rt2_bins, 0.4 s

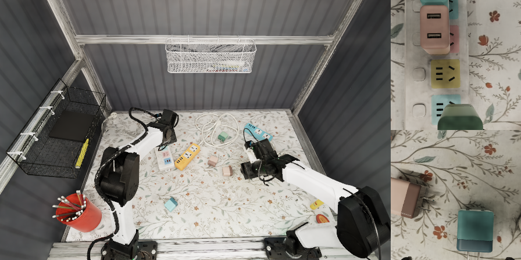R 296 -186 95, 43 15 -89, 28 -96 -3, 66. L 460 199 109, 51 12 -85, 27 -96 3, 26. Camera -114 66 874, 64 -2 -77, -3 -100 0

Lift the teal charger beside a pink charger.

0 126 124 127 124 130 123 78 133 135 125 130 127 128 254
